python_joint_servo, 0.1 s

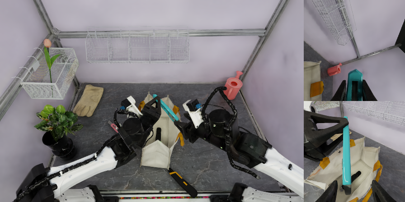R joints 50 58 62 -28 7 3, 238 -60 319, 69 61 -39, 66 -75 -1, 54. L joints -53 70 47 32 -28 -67, 308 34 350, 91 -40 11, -23 -25 94, 24. Camera -115 59 866, 63 -1 -77, -1 -100 0
right.servo_j([0.875, 1.011, 1.078, -0.481, 0.121, 0.057])
right.gripper.move(0.054)
left.servo_j([-0.921, 1.227, 0.812, 0.564, -0.497, -1.161])
left.gripper.move(0.024)

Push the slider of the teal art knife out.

right.servo_j([0.874, 1.010, 1.084, -0.537, 0.117, 0.060])
left.gripper.move(0.000)
